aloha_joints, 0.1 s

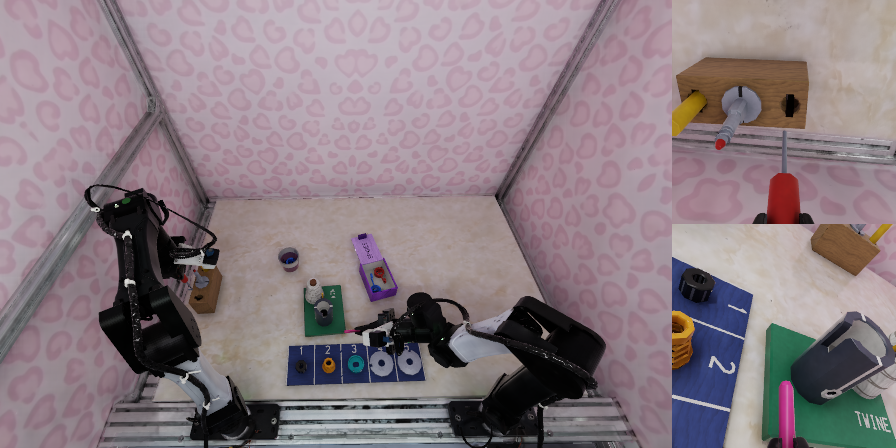R joints 42 92 19 48 -35 -49, 190 2 82, 15 92 -36, 86 6 51, 6. L joints 27 100 101 -86 0 114, 293 454 211, 5 4 -100, -100 -6 -5, 16. Camera -115 61 884, 64 0 -77, -1 -100 -1
[0.469, 1.748, 1.761, -1.508, -0.009, 1.985, 0.17, 0.732, 1.611, 0.328, 0.830, -0.618, -0.851, 0.07]

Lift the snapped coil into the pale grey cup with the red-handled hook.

[0.475, 1.780, 1.724, -1.489, 0.008, 2.015, 0.00, 0.732, 1.611, 0.328, 0.830, -0.618, -0.851, 0.00]
